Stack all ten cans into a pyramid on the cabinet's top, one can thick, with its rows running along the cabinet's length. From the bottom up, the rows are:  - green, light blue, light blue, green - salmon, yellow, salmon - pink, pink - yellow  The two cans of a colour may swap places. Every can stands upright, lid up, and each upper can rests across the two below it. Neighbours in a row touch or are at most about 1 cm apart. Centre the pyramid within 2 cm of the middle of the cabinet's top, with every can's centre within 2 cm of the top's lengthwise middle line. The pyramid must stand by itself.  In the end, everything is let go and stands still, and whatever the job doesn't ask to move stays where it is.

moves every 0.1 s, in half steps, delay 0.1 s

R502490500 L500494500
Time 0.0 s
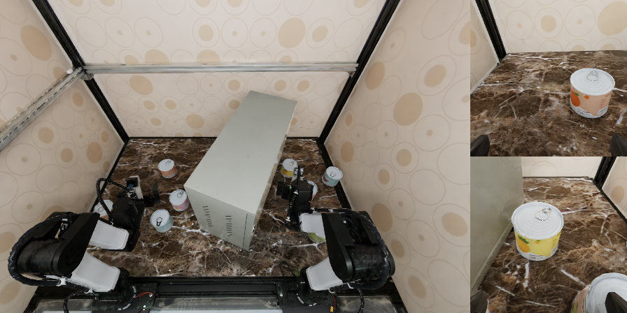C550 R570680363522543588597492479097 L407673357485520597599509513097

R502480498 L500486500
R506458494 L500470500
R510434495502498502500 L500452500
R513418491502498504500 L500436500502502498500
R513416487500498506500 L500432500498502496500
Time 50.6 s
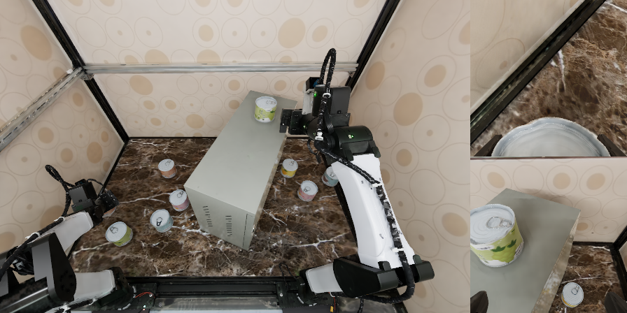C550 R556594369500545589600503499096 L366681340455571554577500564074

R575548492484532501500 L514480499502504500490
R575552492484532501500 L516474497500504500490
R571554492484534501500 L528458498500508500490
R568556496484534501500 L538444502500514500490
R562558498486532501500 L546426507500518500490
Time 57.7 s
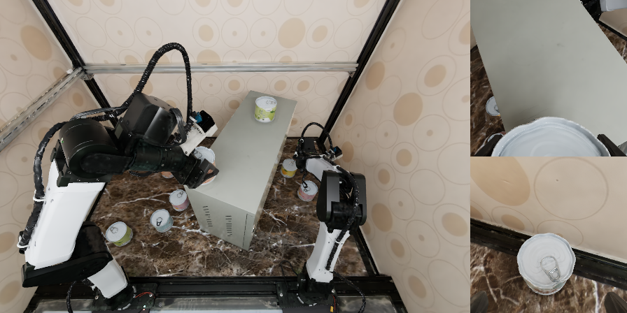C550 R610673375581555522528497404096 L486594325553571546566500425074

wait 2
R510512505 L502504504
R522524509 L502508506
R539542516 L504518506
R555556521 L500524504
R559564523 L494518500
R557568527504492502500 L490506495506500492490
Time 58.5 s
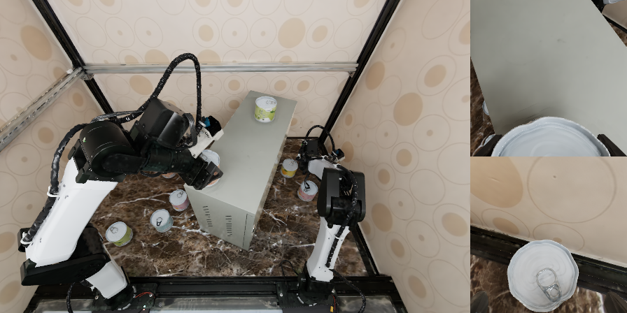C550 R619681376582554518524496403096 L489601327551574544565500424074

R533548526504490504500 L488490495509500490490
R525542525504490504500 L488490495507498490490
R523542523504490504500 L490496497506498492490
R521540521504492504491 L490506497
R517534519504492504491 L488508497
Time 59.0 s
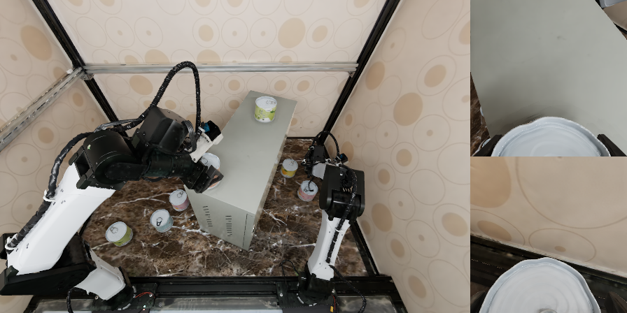C550 R626690379582554519525496403093 L489603327552572545565500424074

R511516517504492504495 L490496497504498496509
R503504516506492502500 L486494495
R499500516506492502500 L484496493502498498519
R497500514504494502500 L484496493502498498519
R497504512504494504470 L482500491500498500516
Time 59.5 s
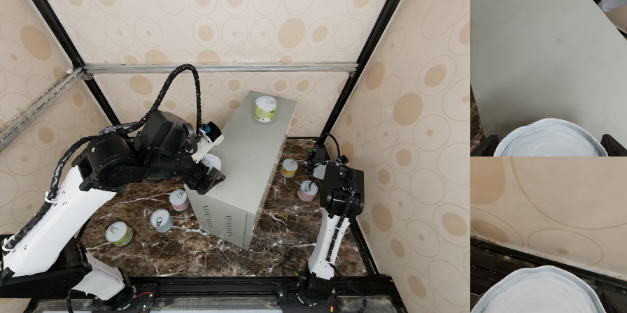C550 R628692380582554520525497403088 L490601328555568548565500424092

R495504510502494504470 L481514489496498506506
R497504510502494504484 L473522482493498510500
R498504506502496502485 L465518476493498510500
R498504504502496502485 L452510465494498508500
R498504502 L445506455496496506500
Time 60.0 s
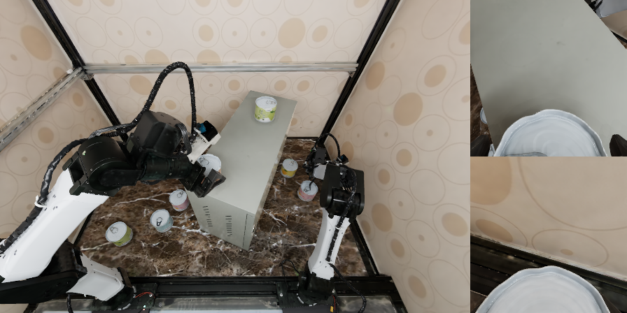C550 R627692381581554522528497404074 L487601326556568548565500424097

R498490506 L439512450496494506500
R499474512500498502490 L437518450494492506500
R493452514 L441524455494488506500
R489428513 L442530457494484508500
R488426505502500498490 L444538463494480508500
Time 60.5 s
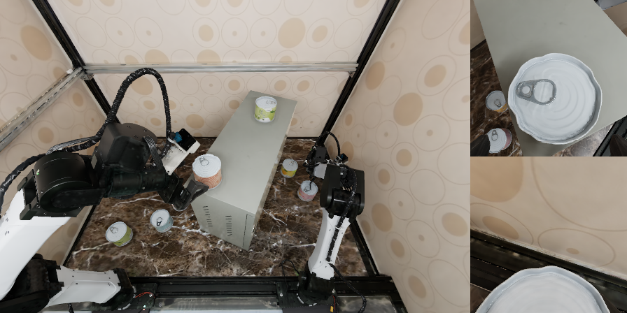C550 R627691382578558523530496405074 L477600317555566551568500426097

R488426495504502494490 L442540469494476506500
R490428495508502492490 L441544477496474506500
R492426500510504493490 L443542483496472504500
R496428500512504493490 L449542489498472502500
R500432500512504493490 L454542493500470502500
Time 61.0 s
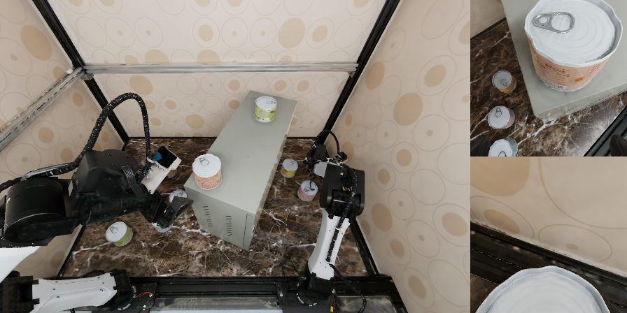C550 R625691381577560522532493405074 L466606311549567556576500435097

R502430502513506491490 L458544498500470502500
R502430502513506491490 L460542500500470500500
R498424504513504491490 L460544506502468500500
R496424506511504491490 L460544506502468500500
R491420510506500492490 L462544506502468502500
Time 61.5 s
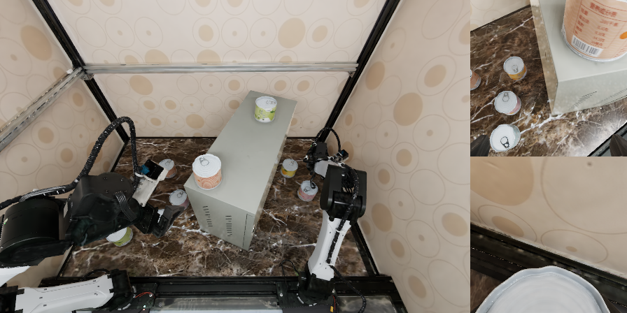C550 R624683382578558525532497405074 L459614309541566563584500446097

R487418511502498494490 L463544508502470502500
R485406517502494496490 L465542510502472502500
R485396519502492496490 L467540510502472502500
R485398519500490496490 L471534508504476502500
R489400519498488498490 L476532507504478502500
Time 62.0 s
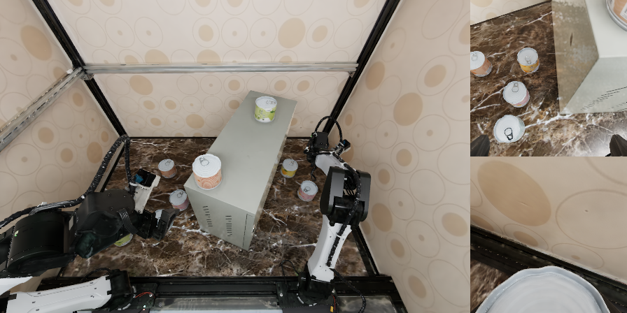C550 R620668386577557529536499407074 L454620309533564569591499458097

R489406519496484500490 L473534508502478504500
R489406521494482500490 L473534508502478504500
R491432516496484500490 L478528507502482506500
R493428516496482502490 L478528507502482506500
R493424516496480504490 L478530507502482506500
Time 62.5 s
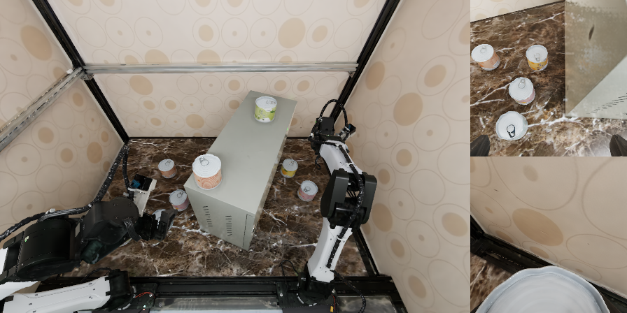C550 R619653389575557534542498409074 L451624310528563573594498466097

R495408522496478504490 L474536506502480506500
R499426518500484502490 L478530505502482506500
R499434514496482502490 L480528507502482506500
R497442510492478504490 L477530509504482506500
R499428514492476504490 L473536508504480506500
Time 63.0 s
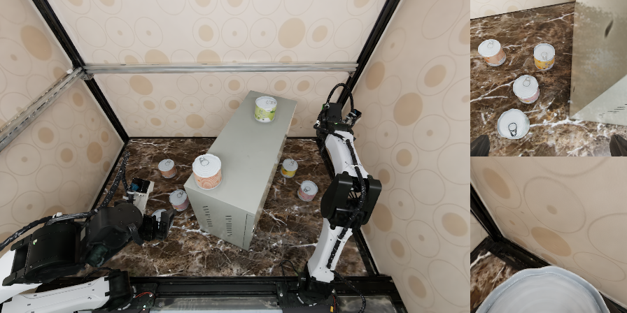C550 R617637392570558542552499415074 L449628311523562575596497473097

R503418516496474504490 L471540508504478508500
R505428514492474504490 L473540510504476506500
R505474514486476505490 L475532509504478506500
R494492508482472503490 L475532509506478506500
R480498503482468503490 L475532511506478506500
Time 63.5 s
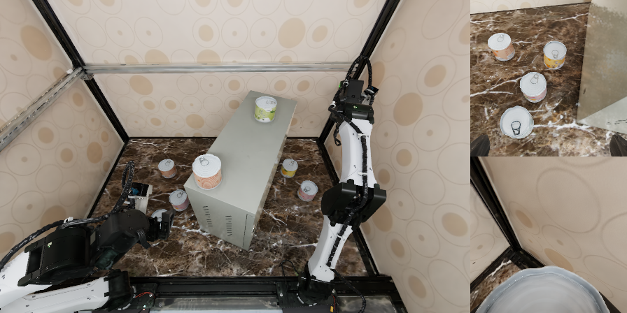C550 R617615391565555552562502421074 L446634312516560578598497482097

R476488503486468501490 L475534511506480508500
R460466500496468502490 L473532510506480508500
R446456495500470500490 L473530510506478508500
R432454490500470500490 L473532510506478508500
R446454491504476500490 L476524507504482508500
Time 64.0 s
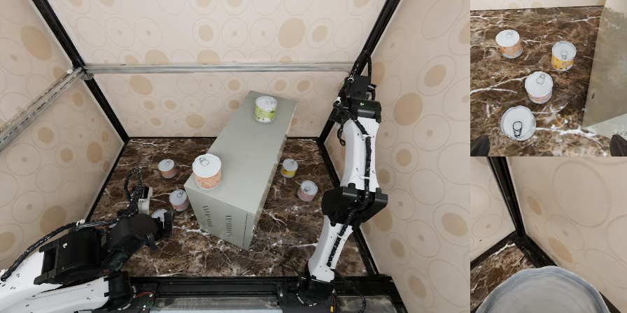C550 R611613388556561556573496432074 L444639313509558581600496491097

R437442488508476500490 L476526507503482510500
R433440482510476501490 L473528508505482510500
R423440480508476500490 L471536508505480512500
R439452486508480500490 L474530506503484512500
R437460486506478500490 L476526507505482510500
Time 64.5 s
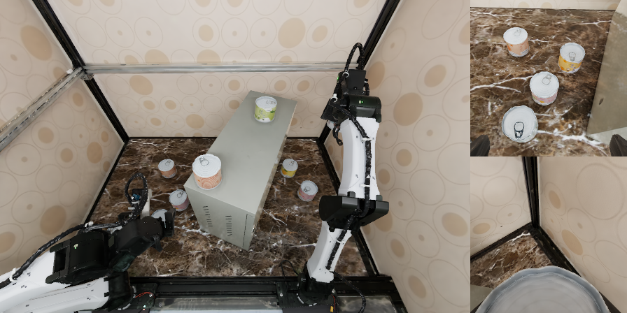C550 R598604384548561564581498441074 L443643314504557582600495498097

R435466484506478500490 L475528509505480512500
R423466482504476500490 L471536508505480514500
R436474490504480500490 L474530506503484514500
R436476490504480502490 L474528506505484512500
R435478488504480502490 L471528508505482512500
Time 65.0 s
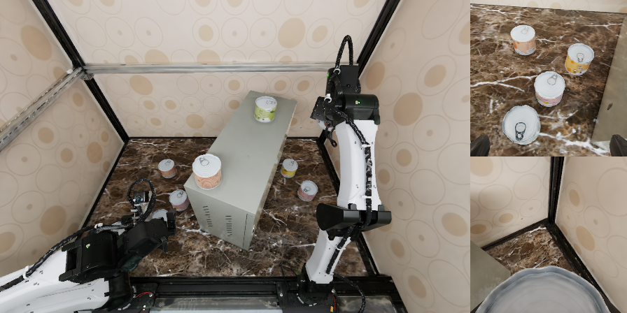C550 R585599379541560569587498450074 L442646315499555583600494505097

R423474482504476502490 L469536508505480514500
R437476488504480502490 L472530506503482514500
R437478486504480502490 L470528506505482514500
R433484486502480500490 L467528508505480514500
R421484483502476502490 L465532508507478516500
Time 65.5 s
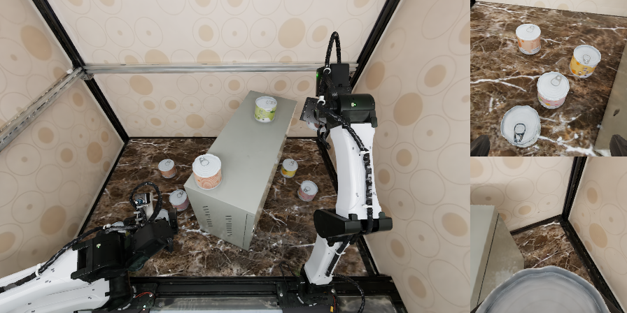C550 R573596374533561572592498460074 L441650317494553584599494511097

R435484488504480502490 L468526506505482516500
R439486488504482502490 L468526506505482514500
R435488488504482502490 L466528506507480514500
R421492487502478502490 L462532506507478516500
R436496494502482502490 L466526504505482516500
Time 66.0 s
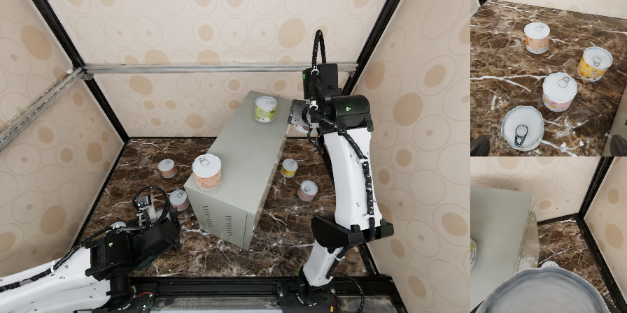C550 R558593369521561577597498475074 L440655318487552585598494519097

R438498498502484500490 L466526504505482516500
R434498500502484500490 L464526506507482516500
R420498497502482500490 L460530506507480516500
R434498502504484502490 L464524504505484518500
R437498516506488502490 L464524504505484518500
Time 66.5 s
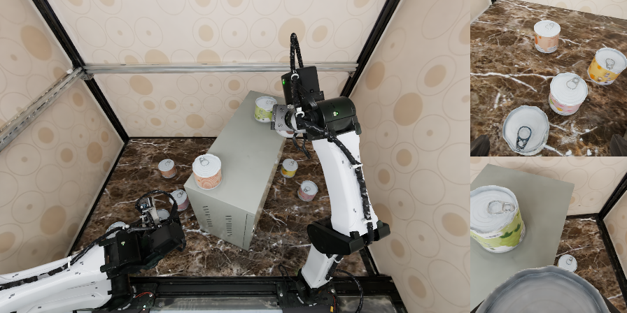C550 R543592364510561578599497489074 L438660319480550584596495526097

R434504528508488502490 L464524504507482518500
R420504535510486503490 L460530504507480518500
R428506538508488502490 L462524500505484518500
R437506550510492505490 L462520500507484518500
R446510561510496503490 L462520502507484518500
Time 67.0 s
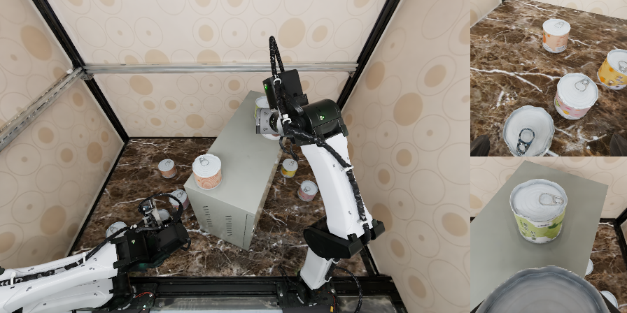C550 R533593364504561579600497498074 L437663320475548584595494532097

R446510563512496505490 L462524502507484520500
R445508559512496505490 L462522500505486520500
R451504555512496505490 L464516498505488518500
R459506554510498503490 L464514498505488518500
R463508554510498503490 L462514498505486520500
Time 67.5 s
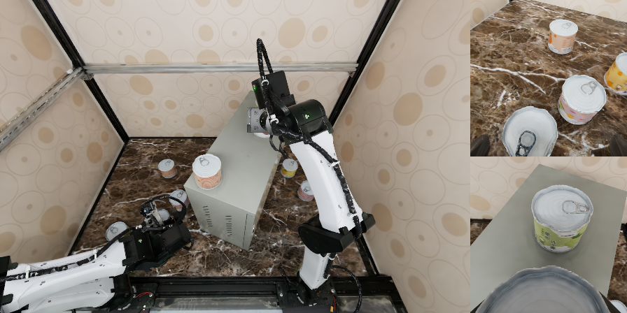C550 R527595368501560580600498500074 L436667322470546584593493537097

R465504550510498503490 L462516498503486522500
R467500548512498505490 L462516496503488522500
R465504548510496503490 L462516496503488522500
R467506548510498503490 L462514494503490522500
R469508544508498502490 L464510494503490522500
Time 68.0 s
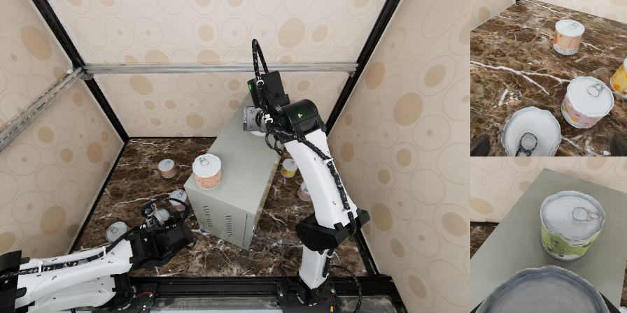C550 R525595370500558581600499501074 L435669322466545583591493541097

R472508540506498500490 L466506494501492520500
R476510539506498500490 L466504494501494522500
R476508537506498500490 L466502492501494522500
R478506535506498500490 L466502492499496522500
R480506531 L471504490499496522500
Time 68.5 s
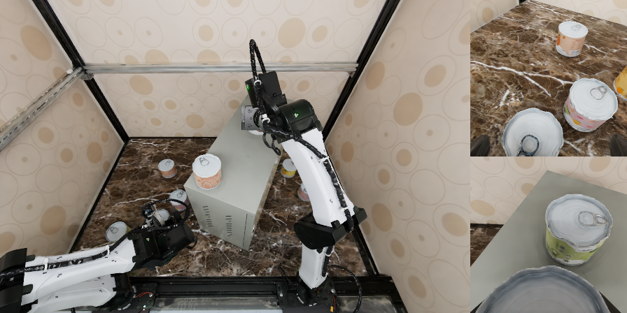C550 R523596373500557582600499501074 L434670322464543583590494543097

R487502523 L476502493497498518500
R493492512 L484502493497498512500
R500482500506500504490 L490500495498500506500
R502482496506500504490 L496500498
R502488496
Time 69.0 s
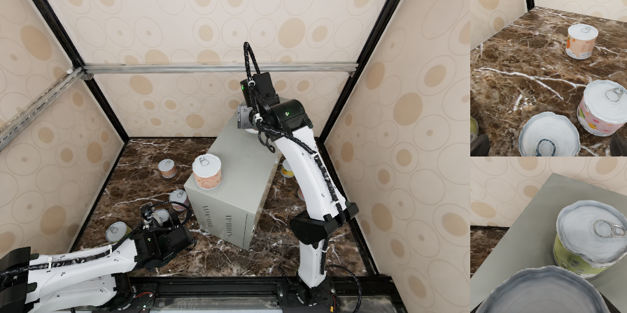C550 R521597376499556583600499502074 L430670321459540582590501544097

R504494494
R504496492
R504496492
R504496492
R504496492
R504498492
R502500494
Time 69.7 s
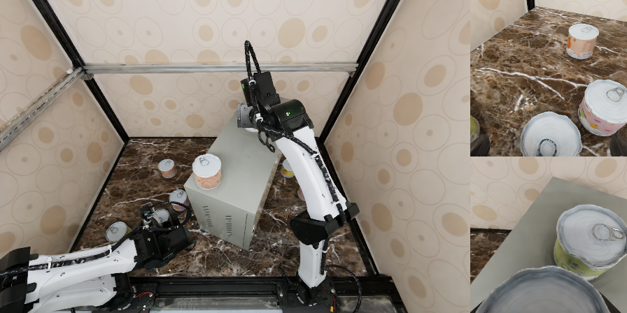C550 R521596376499555583600499502074 L430670321460540582590501544097

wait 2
R498504502
R498504502
R498504502
R498504502
R498504502
R503508510 L500508502
R507510516 L498516504
R513518523 L498522506
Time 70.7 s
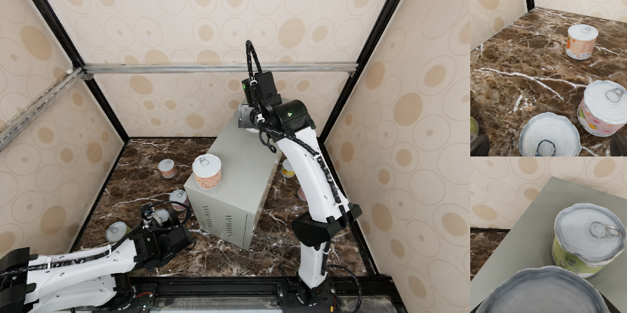C550 R521597376499556583600499502074 L430670322460540582590500544097

R512518527 L500524506
R515520525 L501530510
R513510521506498502490 L503538512
R507500512508496504490 L503544514
R506498508508496504490 L505544516
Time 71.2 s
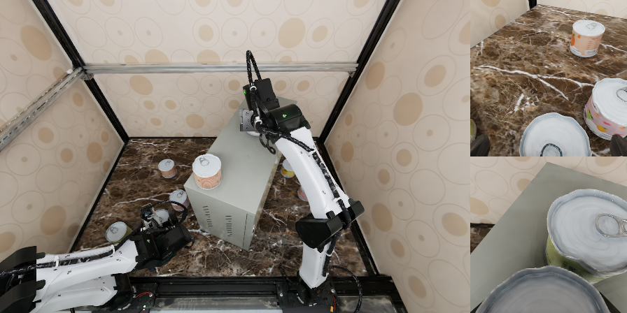C550 R523604380501558582600497501074 L428676323458540582589502545097

R504502506506496504490 L507542516
R502506506 L509540517
R502506504502498502508 L511540519500504496500
R502506504 L511540519500504494500
R502508504498498502518 L511538519500504494500
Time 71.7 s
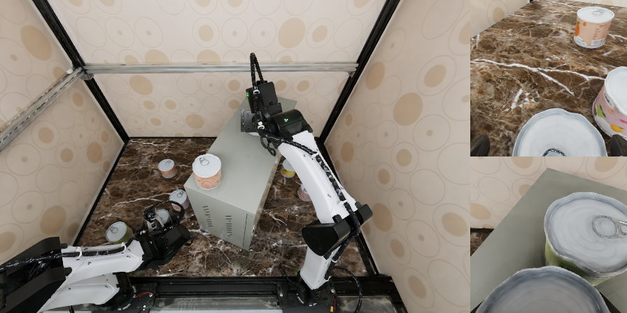C550 R523604380499555584600499502074 L426684325457540581589504545097

R502508502498498500518 L511532517502504492500
R504510500496498500516 L513528517502504492500
R502516498492498498506 L511526517502504492500
R501518488492498498500 L511522515502504492500
R497514476492498498500 L511516513500504494500
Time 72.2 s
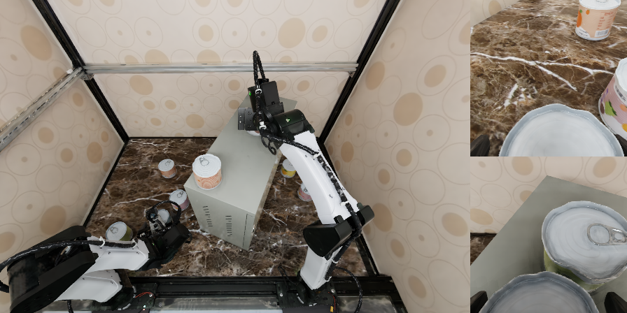C550 R524602381498553585600501502096 L426689327457540581589503545097

R498512466492496498500 L513514511500504494491
R500502458494496498500 L512512509500502494491
R501500454496496498500 L510512505500502496494
R497502454494496498500 L508510504
R495506456494496496500 L508508502
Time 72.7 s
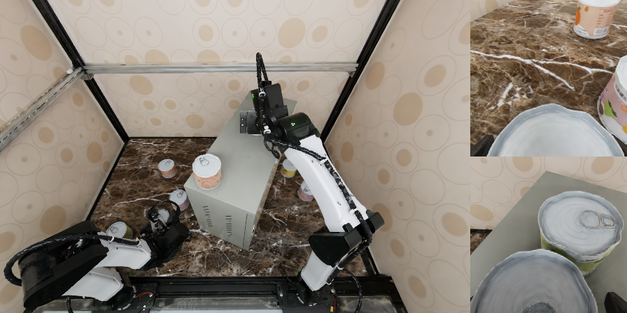C550 R525601374497553585600501503096 L426691328458540582589502545088

R496510460494496496500 L506508502
R500514458492496496500 L506508500498502498470
R502512460494498496500 L506508500498502498470
R502508460496498496500 L504506500498502498485
R502508458496496496500 L504506498498502498486
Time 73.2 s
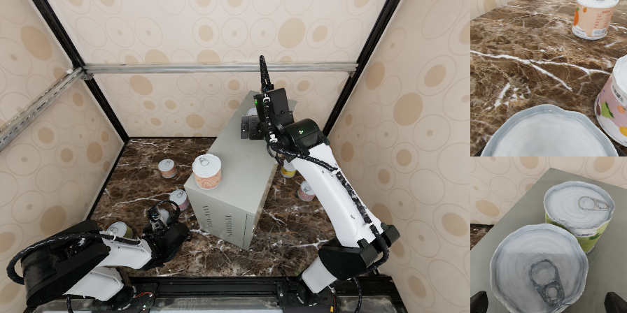C550 R525600367494553585600501506096 L427691329459539582590501544074

R506506462496496494500 L502506498498502498486
R510504465496496494500 L502506498
R510506465496496494500 L502488498
R510510465496496494500 L500470496498504498490
R510510465496494494500 L500444496498506498490
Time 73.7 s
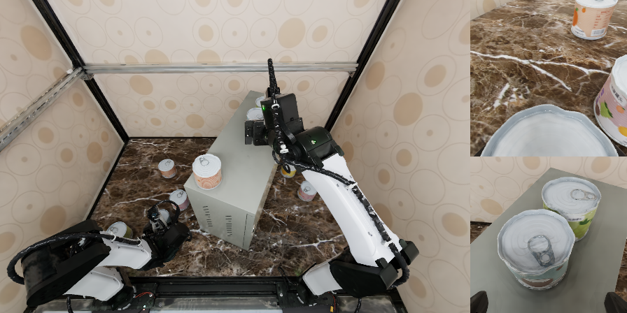C550 R528598360493551586600501508096 L427690328460541582590501543074

R510510467496494494500 L498420498502506500490
R510508469496492496500 L496434500504504504490
R510508471496492496500 L498456504504500506490
R512508471496492496500 L500474506502498506490
R514510473496492496500 L503474510506498502490
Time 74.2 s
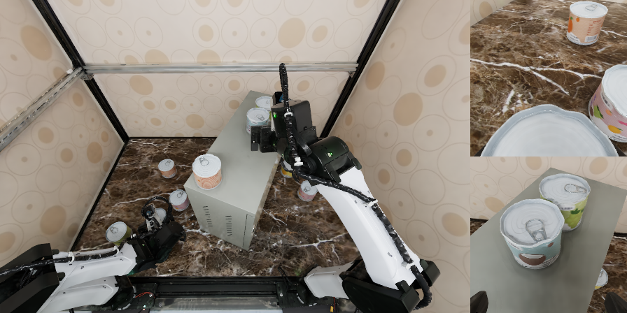C550 R531595353489549587599501512096 L426684326463543582592502540074

R515510475496494496500 L507470512508498498490
R519510477496494494500 L507466514512496499490
R517510479498494496500 L507456516512498497490
R519512479496494496500 L505450514510500499490
R517512479498494496500 L505436516508504500490
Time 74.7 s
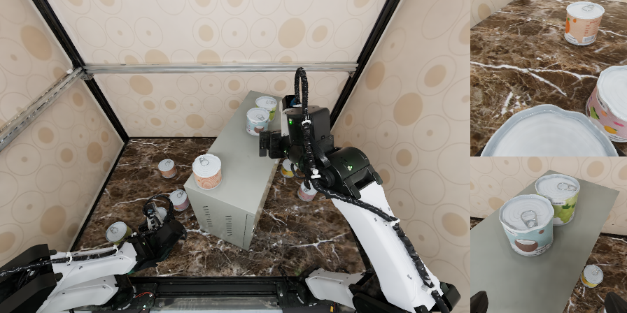C550 R536594348487547587599501514096 L428681328465542583592501538074

R517508481498494496500 L507426520506508502490
R515510485498494496500 L512418527502512502490
R513508489498494496500 L520416531498516502490
R508510492498496496500 L524426529496518502490
R506510492498496498500 L528430530496522502490
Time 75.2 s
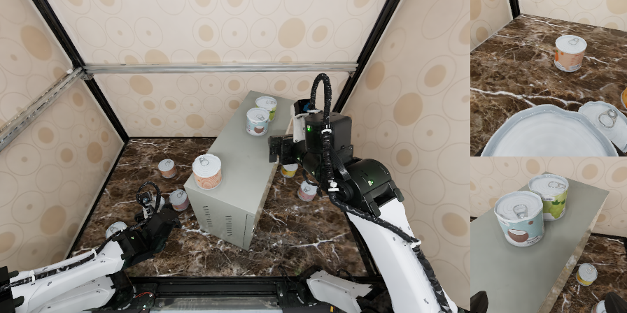C550 R541592343486544589599500516096 L430665334469540586594499534074

R506510494 L530430530496526502490
R510508495498496498500 L534422536496526500490
R504510498 L530436528498522498490
R504512498498496498500 L534432530500524496490
R504510498 L536432532500526498490
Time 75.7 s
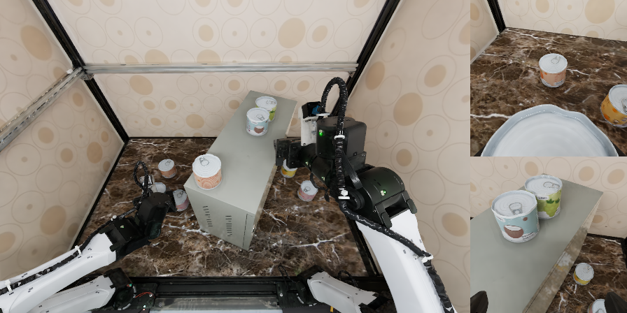C550 R544592340485543589599500516096 L433653339478542588597502524074

R508508498500496498500 L540418538500528496490
R504506500 L538428532504524494490
R504506498 L542430534502526494490
R504504500500496498500 L544432535500528496490
R508506500 L548418543502530494490
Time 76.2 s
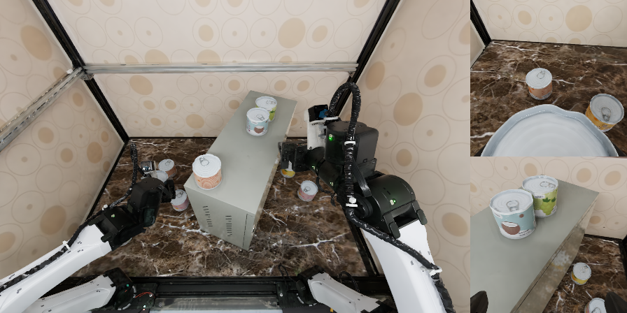C550 R547591338485541590599500517096 L437642345487545589599504512074

R504508500500498500500 L542426532506526492490
R502506500 L544424533507528490490
R504506500500496500500 L548424535504530492490
R508504500 L554410543504532492490
R504506502 L548420533509526490490
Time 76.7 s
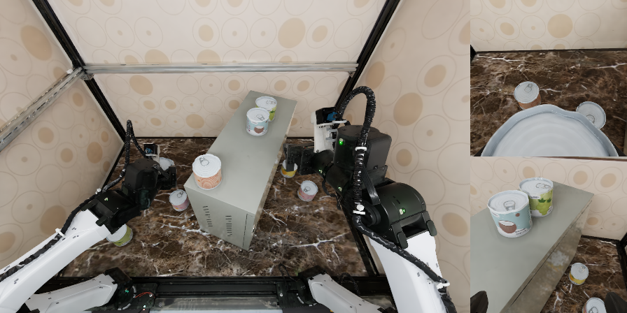C550 R550590336485539591599501516096 L442630352498547588600505500074

R502506502500496498500 L548418531509528490490
R502508502500496498500 L550418531507530490490
R508508500500498498500 L556406539509534490490
R504504502 L550416531511528489490
R504502502502496500500 L555416525511530489490
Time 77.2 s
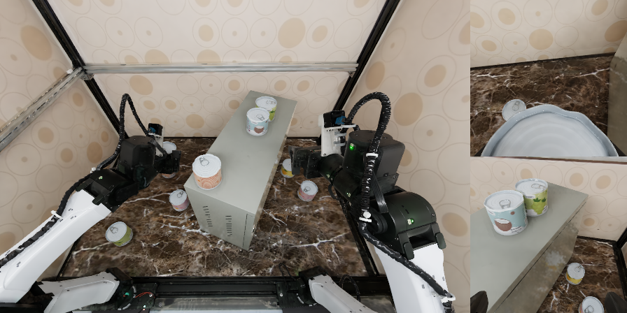C550 R553590333485537592599500516096 L449618359510547588599503487074

R504504502 L561416526509532490490
R508504502502498500500 L566404532511536491490
R502504504 L555416523513530489490
R502504504 L559416517513530489490
R504504504500496500500 L565416516511532489490
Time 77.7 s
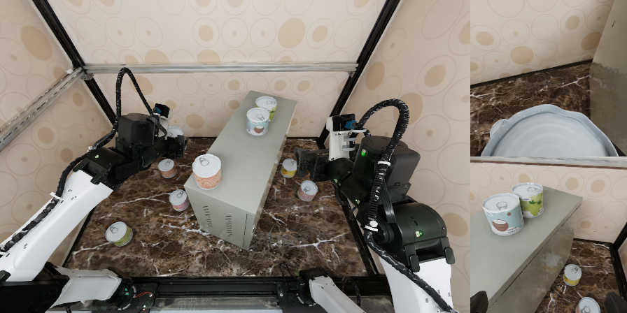C550 R555589331485534593599500515096 L456607363522548585596503473074

R508502502502498500500 L577404522511536487490
R508504500 L587402517513538487490
R506504500502496500500 L592408505513540487490
R506502500 L594414499513540487490
R504502500502496500500 L605424486511542487490
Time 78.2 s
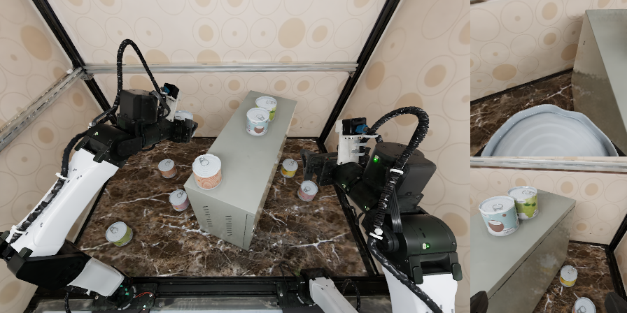C550 R559588328487530595599500513096 L467595369536546581591501459074

R502500502 L611432478511542485490
R502506506500496500500 L614438472511540485490
R502506508 L590448475511532487490
R502506506500498500500 L590452475511532485490
R502502506 L592458471511532485490
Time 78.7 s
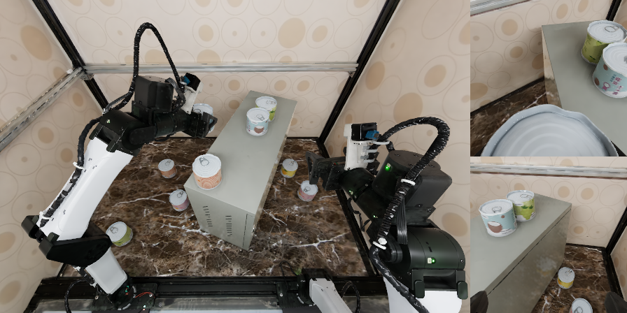C550 R561587326488527595599500513096 L483590367550545574583500444074

R504504504502498500500 L606456468511534483490
R504504508 L592456471511530483490
R504504506 L592464471511532485490
R504502506500498502500 L592472471509534484490
R504502506 L598476470509536484490
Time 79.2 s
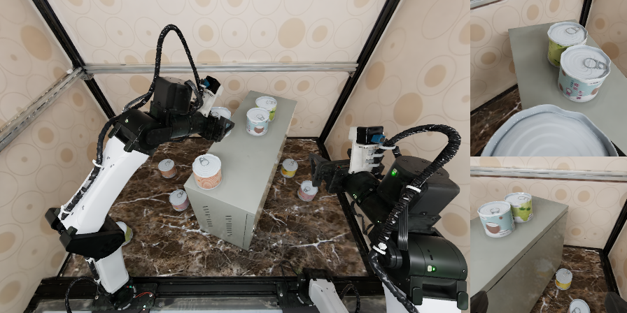C550 R563586324489525596599500511096 L497591363560545566575498433074

R500502506 L590474471509534484490
R502502508500496500500 L578478474509532486490
R502504508 L565478478511530487490
R504504506500498500500 L557476479513528487490
R500504508 L557474479513528487490
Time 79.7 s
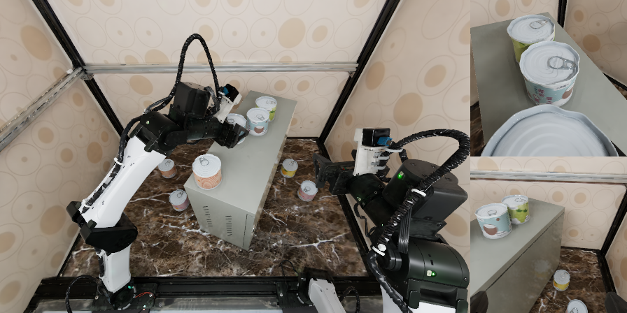C550 R564585323490523597599500510096 L507596361567548557566498425074

R499504510 L557478481511526487490
R499506512 L553476487511522485490
R501506510498498502500 L549474489511522485490
R503506510 L545468489511520483490
R504504508500498502500 L545470489513522485490
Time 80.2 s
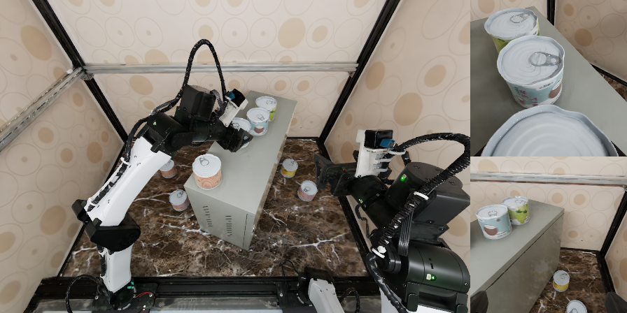C550 R564585322490522597600500510096 L511599360569550552561499421074

R504504508 L547474489511522485490
R502504508 L547476491511522485490
R499504510 L545474491511518485490
R497506512 L541468490511516483490
R497506512 L537462490511516483490
